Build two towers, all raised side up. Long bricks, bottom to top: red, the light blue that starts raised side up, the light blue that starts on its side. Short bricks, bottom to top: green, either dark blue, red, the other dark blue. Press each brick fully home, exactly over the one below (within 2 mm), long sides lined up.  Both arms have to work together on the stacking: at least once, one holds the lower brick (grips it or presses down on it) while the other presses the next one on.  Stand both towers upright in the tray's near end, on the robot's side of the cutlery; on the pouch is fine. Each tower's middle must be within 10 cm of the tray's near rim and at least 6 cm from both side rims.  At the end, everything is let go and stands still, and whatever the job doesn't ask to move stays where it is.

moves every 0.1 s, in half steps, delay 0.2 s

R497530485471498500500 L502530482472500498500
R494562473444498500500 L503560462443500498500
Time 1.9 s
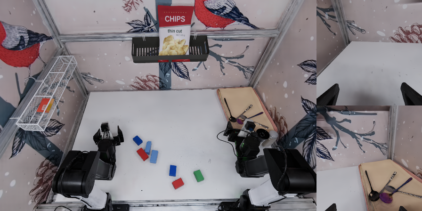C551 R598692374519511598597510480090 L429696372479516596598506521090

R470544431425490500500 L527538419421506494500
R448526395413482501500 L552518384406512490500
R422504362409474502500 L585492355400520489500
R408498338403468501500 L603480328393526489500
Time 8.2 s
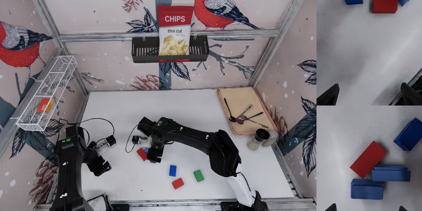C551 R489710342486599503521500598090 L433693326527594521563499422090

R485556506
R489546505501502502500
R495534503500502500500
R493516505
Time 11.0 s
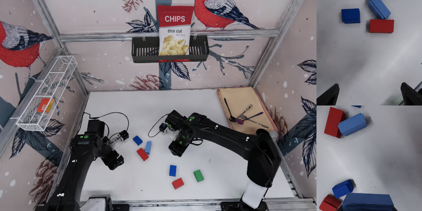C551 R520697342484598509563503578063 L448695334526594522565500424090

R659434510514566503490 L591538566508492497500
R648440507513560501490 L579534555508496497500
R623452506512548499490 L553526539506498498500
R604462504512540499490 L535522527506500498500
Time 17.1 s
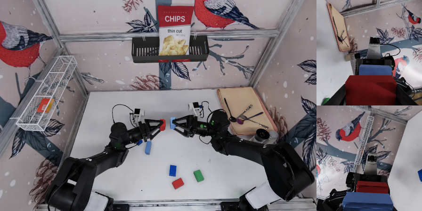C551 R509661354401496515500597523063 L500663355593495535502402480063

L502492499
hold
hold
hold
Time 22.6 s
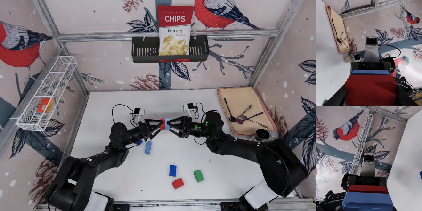C551 R503663354401497515501597523063 L500663355593494536502403478063

R472524466491486494490 L526472460512522497490
R467508459498482497490 L530478452511526498490
R459496451503478501490 L538484442509532499490
R452484441507474503490 L546490432504538499490
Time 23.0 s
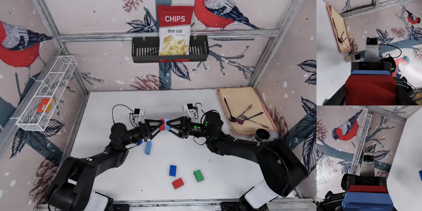C551 R503664354401498516502598522063 L500663355593494536503402478063

R451486439507474503490 L548490428504540499490
R450488437506472501490 L550492427503542501490
R450490437506472501490 L550494427504542502490
R450492437503472501490 L550496427502542503490
R451494439503472501490 L550496427502540503490
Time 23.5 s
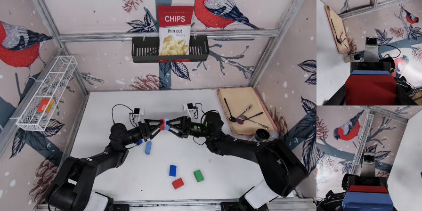C551 R503663354401497515501597524063 L499662355593493536502403477063

R451494439503472501490 L550496427501540502490
R451494439503472501490 L548498428501540502490
R451494439502472499490 L548498428501540502490
R451496439502472499490 L549500430502540503490
R451496439502472499490 L549500430502540503490
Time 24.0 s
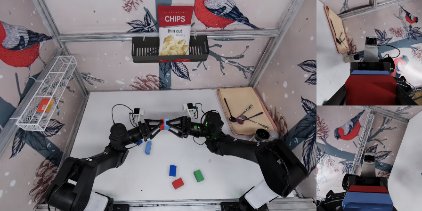C551 R503662354401496515500597524063 L499662354593493536502403476063

R466498458502482499490 L534500450501528502490
R481498476502490499490 L520500472501516502490
R489500488502496499490 L511500485500508500490
R498500497502500499490 L503500498500500500490
R498500497 L503502498500502500521
R497500495 L505502497500502500521
R495500493 L505500497500502500519
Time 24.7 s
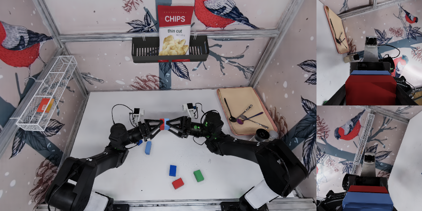C551 R503662353401496515500597524063 L499662354593493536502403476063

hold
R505500504
R505500504
R504498502
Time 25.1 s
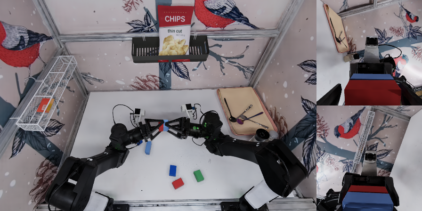C551 R501662352401497514500597524063 L500662354593493535501403476082

hold
R526516514508506490490 L475510503491502501500
R550536527514512481490 L450522505480504502500
R575568556528526459490 L437552536448492506500
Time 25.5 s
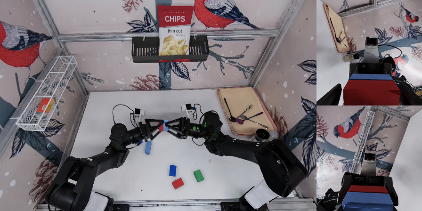C551 R502663352401497514501597525063 L500662354594493535501403476082

R587594571541536440490 L438578562421480508500
R592612568546532422490 L457594571404474512500
R597618564548528411490 L467602576396470515500
R605612547544514405490 L471614564393466520500
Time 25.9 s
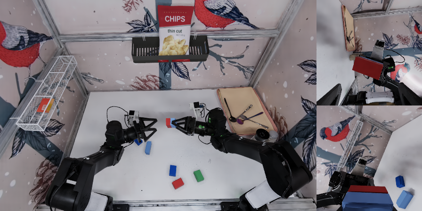C551 R513673362405513528523591535063 L492670359592505540505400499082

R608604530540504400490 L468624546389464525500
R615598506534490397490 L464626518391464531500
R619596486525478395490 L460622498391464536500
R622586462516466399490 L458616471392466540500
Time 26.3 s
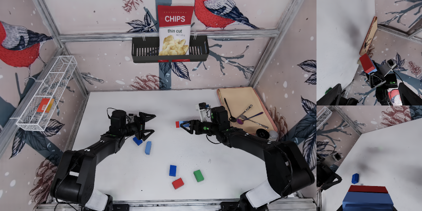C551 R528690371422546543562562547063 L489683369584533543512411545082

R624578447509456399490 L454610451392468545500
R622566426499446406490 L451596429396472547505
R621556415492438411490 L449582411399476550505
R616542404485432421490 L449560409409482548500
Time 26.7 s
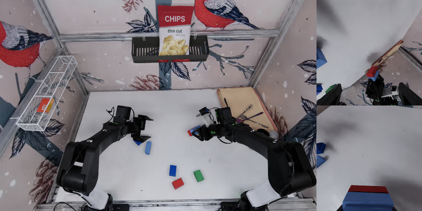C551 R546703368446575539575523562063 L485697369570564531516444581083

R610532395479428427490 L451544407418484547500
R596520400476432441490 L460530421435488540500
R585512408474436452490 L465522432446490535500
R566512426478450464490 L478522450461492524500
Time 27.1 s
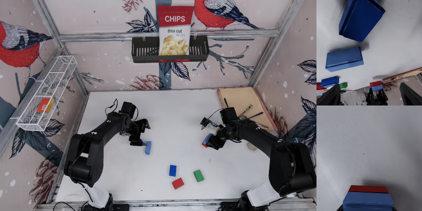C551 R563710357470593521557500582063 L480704361553584508518480596087

R551514441482460474490 L486522466472494516500
R532522454484476484490 L490518475481494511500
R518530463485490493490 L490512482484494509500
R511534466486498497490 L491506484487494506500
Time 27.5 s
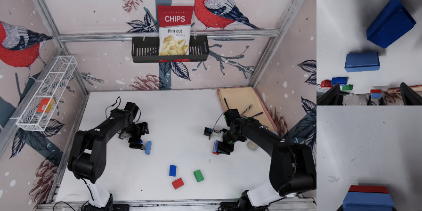C551 R572712350483598510535496594063 L478707357545589497518494598087

R506536467486502500490 L491506484487496506500
R504530473487502499490 L491504484487496506500
R503526476487504499490 L491504484487496506500
R504522478488502501490 L493504486489496505500
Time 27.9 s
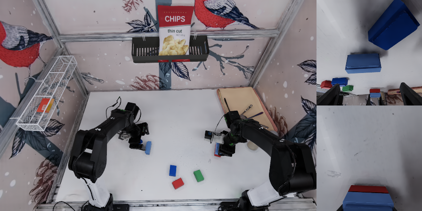C551 R574714349485598508532497595063 L478707356545589496517496598087

R503520476488502501490 L493502490492496503500
R502518474487502499519 L497500495
R501516473487504499519
R502516472487504499517
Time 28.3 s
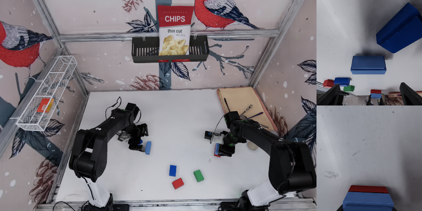C551 R574715349485598509531496595063 L477708355543590493516501599087

R502516472487504499500
R502514474488504501500
R502508482490502500500
R501504487493502500500
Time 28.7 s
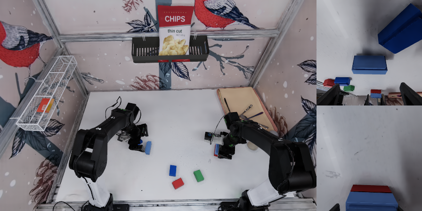C551 R574716348485599507531498595080 L477708354543590492515501599087

R500502493
R502474479490502500500
R505450465486500500500
R507414471488500501500
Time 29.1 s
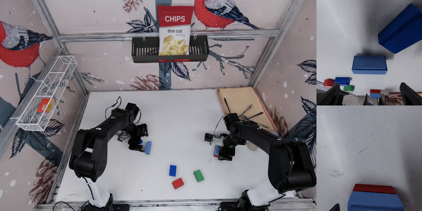C551 R574717345485599503532502595080 L477708354543590492515501599087

R508384487
R506382501506500501500
R503394505508498502500
R501424504507498503500
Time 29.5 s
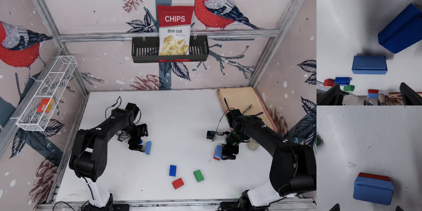C551 R575707343486599498533507594080 L477708354543590492515501599087

R500442510508498502500
R501462509508498502500
R500472507508498502500
R500478507508498502500
